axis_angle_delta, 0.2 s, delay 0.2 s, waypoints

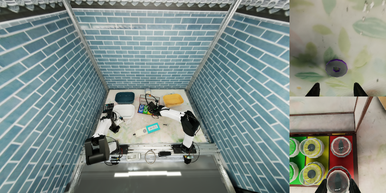R 356 -60 81, 56 -7 -83, -19 -98 -4, 30. L 165 338 41, 0 1 -100, -53 -85 0, 46. Camera -107 61 891, 63 -1 -77, -1 -100 1

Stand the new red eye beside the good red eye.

right position: 0.2 -0.8 -0.6; rotation: -0.81 -0.20 -0.55 2.8; gripper: 1.9
left position: 0.0 0.0 0.0; rotation: 0.84 -0.17 -0.52 0.3; gripper: 4.6
